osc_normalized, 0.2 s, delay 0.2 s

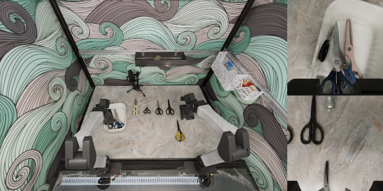R 296 -246 99, 37 0 -93, -2 -100 0, 41. L 279 298 77, 36 5 -93, 36 -93 9, 14. Camera -124 62 878, 65 -1 -76, -1 -100 0

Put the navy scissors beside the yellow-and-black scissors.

[0.027, -0.058, 0.059, 0.008, -0.019, 0.002, -0.09, 0.040, -0.157, 0.036, 0.006, 0.062, -0.047, 1.00]
